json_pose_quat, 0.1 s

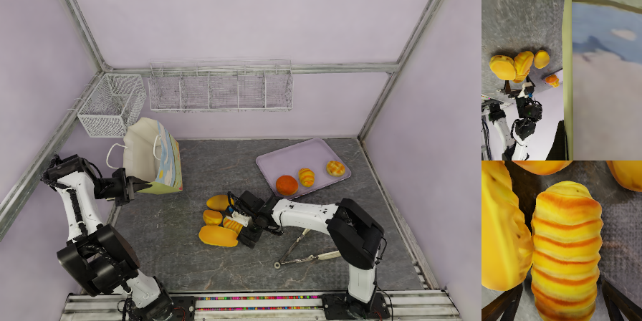R 247 26 20, 14 26 -95, 89 -45 1, 93. L 304 352 254, 46 -65 -60, 88 23 42, 2. Camera -121 57 881, 64 -1 -77, -2 -100 0
{"right": {"position": [0.247, 0.026, 0.020], "rotation": [0.077, -0.842, -0.518, -0.130], "gripper": 0.093}, "left": {"position": [0.304, 0.352, 0.254], "rotation": [0.439, 0.612, 0.651, -0.090], "gripper": 0.002}}

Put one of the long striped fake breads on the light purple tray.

{"right": {"position": [0.247, 0.024, 0.017], "rotation": [0.075, -0.844, -0.514, -0.131], "gripper": 0.094}, "left": {"rotation": [0.439, 0.612, 0.652, -0.090], "gripper": 0.000}}
